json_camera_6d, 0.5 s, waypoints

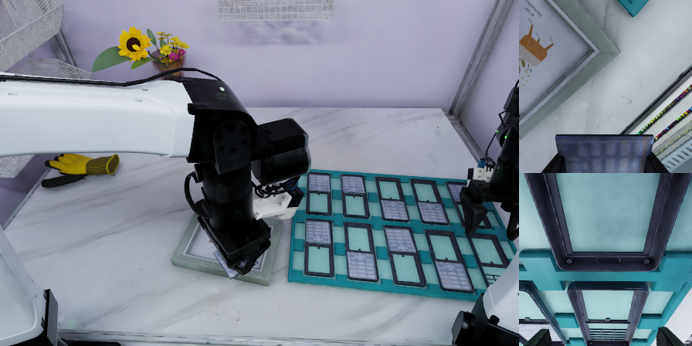R 438 110 618, -5 91 41, 99 10 -10, 69. L -36 124 502, 2 74 68, 55 56 -62, 51. Camera 558, -2 -73 -68
{"right": {"position": [0.438, 0.110, 0.618], "rotation": [0.133, -0.398, 0.908, 0.990, 0.097, -0.103], "gripper": 0.069}, "left": {"position": [-0.036, 0.124, 0.502], "rotation": [0.838, -0.380, 0.392, 0.546, 0.561, -0.623], "gripper": 0.051}}

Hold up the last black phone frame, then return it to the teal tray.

{"right": {"position": [0.440, 0.119, 0.628], "rotation": [0.129, -0.396, 0.909, 0.991, 0.082, -0.105], "gripper": 0.070}, "left": {"position": [-0.037, 0.124, 0.502], "rotation": [0.838, -0.379, 0.393, 0.546, 0.561, -0.623], "gripper": 0.048}}
